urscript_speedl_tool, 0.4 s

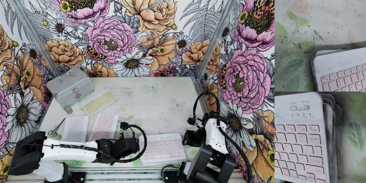R 265 781 297, -33 94 1, 94 33 -3, 40. L -21 767 308, 42 68 60, 90 -41 -16, 41. Camera 877, 0 76 65, 100 0 0

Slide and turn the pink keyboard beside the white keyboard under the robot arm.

speedl(in_tool([0.000, 0.000, -0.001, 0.00, 0.00, 0.00]), a=5) # right
rq_move(147) # right
speedl(in_tool([0.003, -0.098, -0.041, -0.18, -0.60, 0.29]), a=5) # left
rq_move(145) # left
